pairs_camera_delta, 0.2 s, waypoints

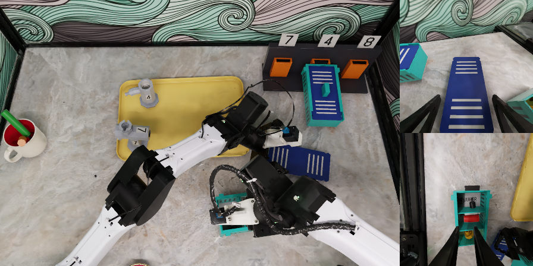R 113 189 782, -24 34 91, -14 -94 31, 26. L 230 58 912, 84 40 36, -23 88 -42, 93. Camera 901, 0 -43 -90

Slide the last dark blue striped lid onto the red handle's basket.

R: position x=+0 y=+0 z=+0 grip=-1 | L: position x=+1 y=+5 z=+10 rotation rx=-0.3 ry=-0.5 rz=+0.0 grip=+1
